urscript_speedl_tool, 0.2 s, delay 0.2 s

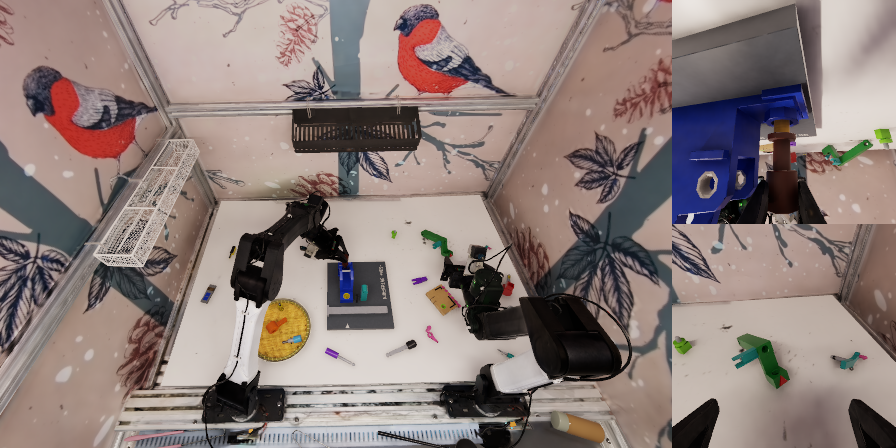R 382 778 487, 11 29 95, 99 0 -12, 89. L 16 800 522, 66 73 -15, 24 -2 97, 20. Camera 883, -1 77 64, 100 1 0

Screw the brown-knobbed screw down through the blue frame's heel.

speedl(in_tool([0.000, 0.000, 0.000, 0.00, 0.00, 0.00]), a=5) # right
rq_move(0) # right
speedl(in_tool([-0.001, -0.001, 0.001, 0.00, 0.00, 0.00]), a=5) # left
rq_move(210) # left
